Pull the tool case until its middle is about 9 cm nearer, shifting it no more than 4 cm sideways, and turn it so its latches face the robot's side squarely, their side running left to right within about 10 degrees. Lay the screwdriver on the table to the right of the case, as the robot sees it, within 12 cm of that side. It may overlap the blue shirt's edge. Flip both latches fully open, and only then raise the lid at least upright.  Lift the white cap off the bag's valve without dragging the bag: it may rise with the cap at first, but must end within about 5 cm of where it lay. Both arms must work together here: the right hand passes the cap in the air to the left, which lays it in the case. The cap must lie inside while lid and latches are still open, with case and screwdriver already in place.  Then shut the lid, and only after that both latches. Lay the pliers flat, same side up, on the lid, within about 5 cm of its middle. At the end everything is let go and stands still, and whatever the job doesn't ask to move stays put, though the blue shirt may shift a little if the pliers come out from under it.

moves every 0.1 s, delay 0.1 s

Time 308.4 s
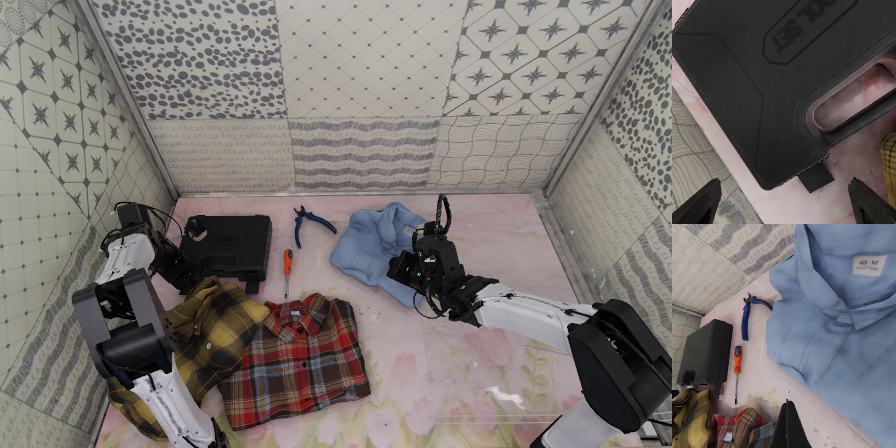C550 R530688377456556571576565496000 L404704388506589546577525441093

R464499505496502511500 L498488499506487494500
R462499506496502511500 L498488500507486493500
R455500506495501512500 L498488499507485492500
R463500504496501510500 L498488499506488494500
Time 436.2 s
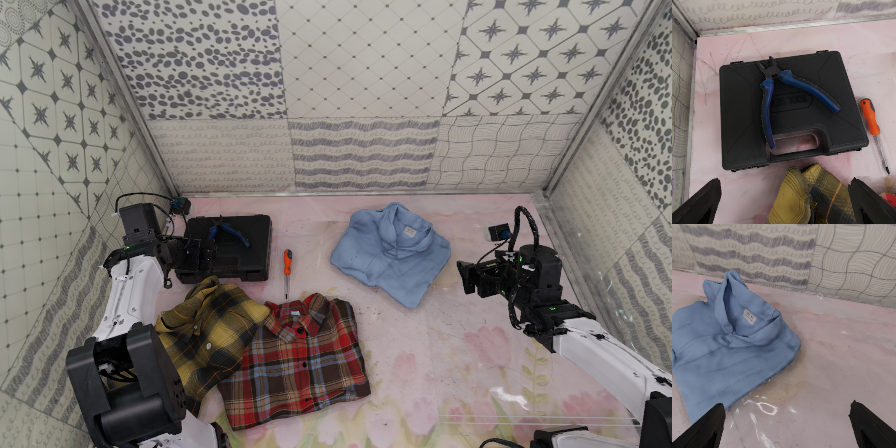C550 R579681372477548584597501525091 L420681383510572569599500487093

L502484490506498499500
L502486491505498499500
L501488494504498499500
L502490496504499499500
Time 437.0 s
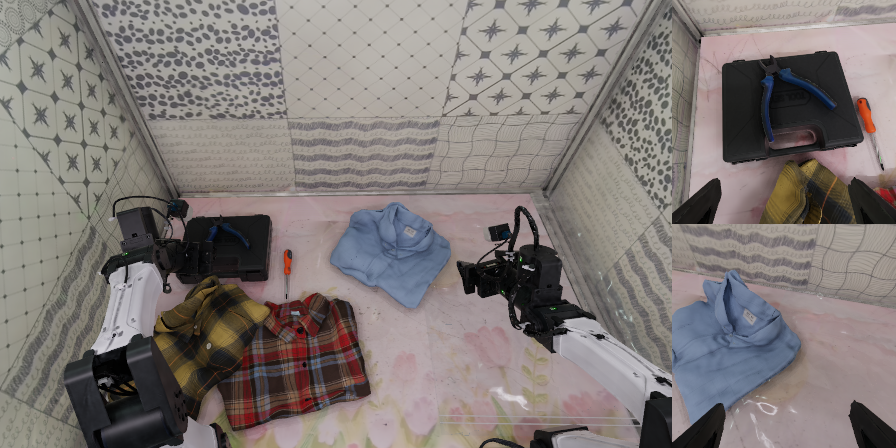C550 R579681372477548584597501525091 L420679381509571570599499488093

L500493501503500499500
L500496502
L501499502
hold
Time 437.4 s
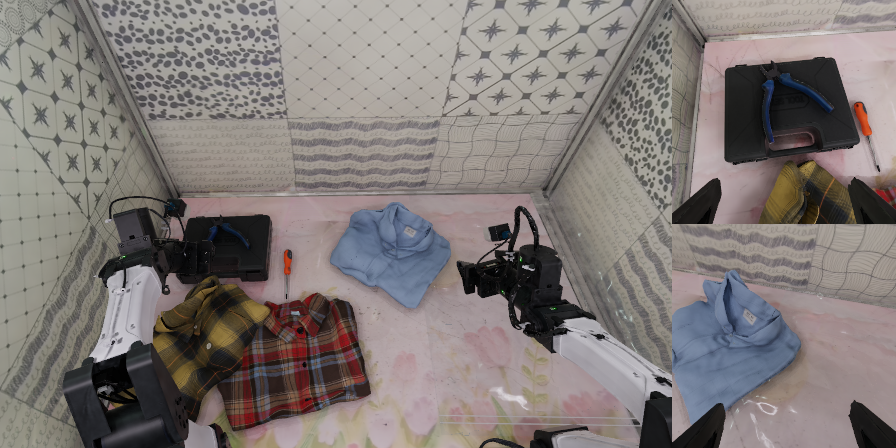C550 R579681372477548584597501525091 L420677380509569572599499489093

hold
hold
hold
hold
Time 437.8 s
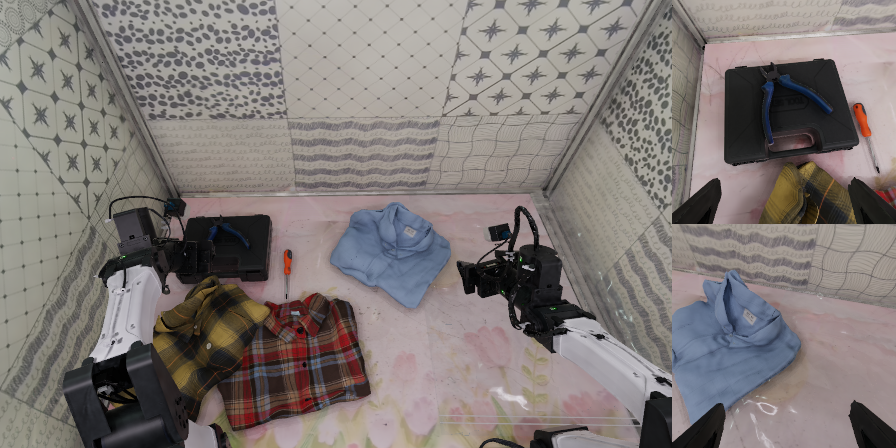C550 R579681372477548584597501525091 L421676381509568573599499489093

hold
hold
hold
hold
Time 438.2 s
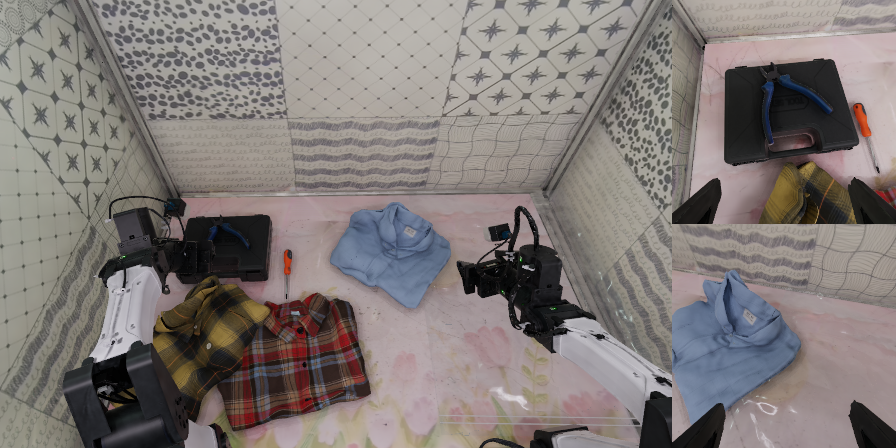C550 R579681372477548584597501525091 L421676381509568573599499489093

hold
hold
hold
hold
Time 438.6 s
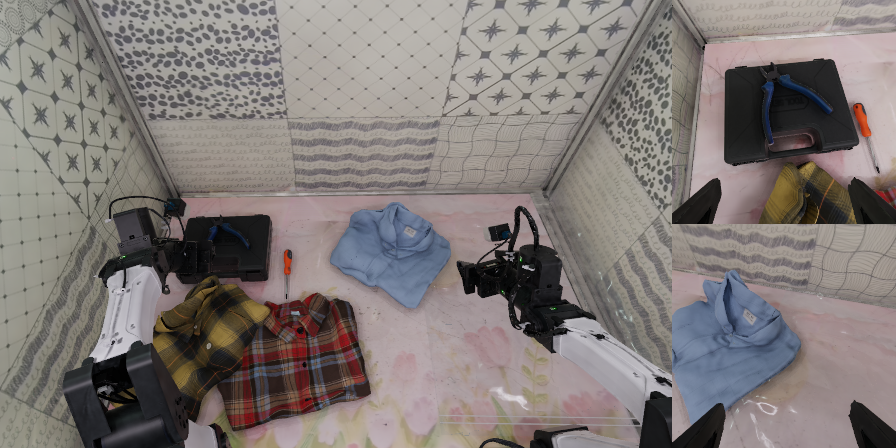C550 R579681372477548584597501525091 L421676381509568573599499489093

hold
hold
hold
hold
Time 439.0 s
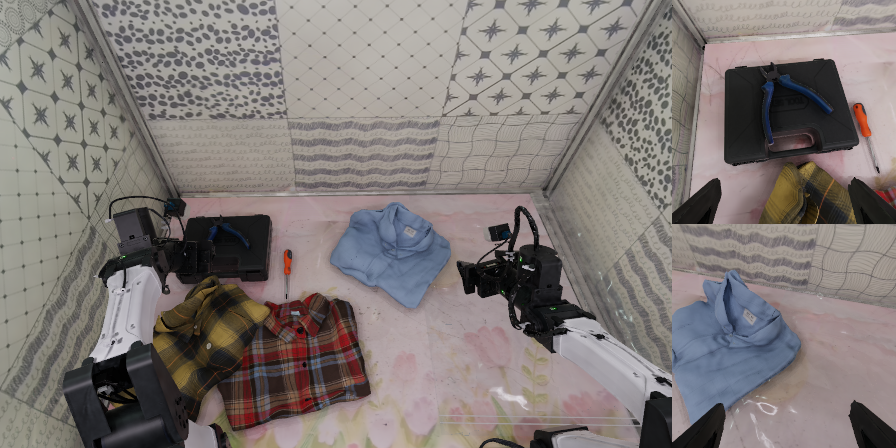C550 R579681372477548584597501525091 L421676381509568573599499489093

done
